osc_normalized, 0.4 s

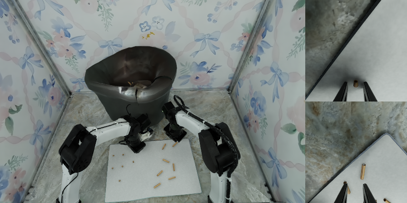R 338 -150 55, 7 2 -100, -68 -73 -6, 24. L 297 52 16, 0 0 -100, -74 -68 0, 25. Camera -115 -73 876, 66 3 -75, 0 -100 -4

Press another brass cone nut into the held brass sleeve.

[0.001, 0.000, -0.054, 0.000, 0.023, -0.022, 0.46, 0.000, 0.000, 0.000, 0.000, 0.000, 0.000, 0.47]
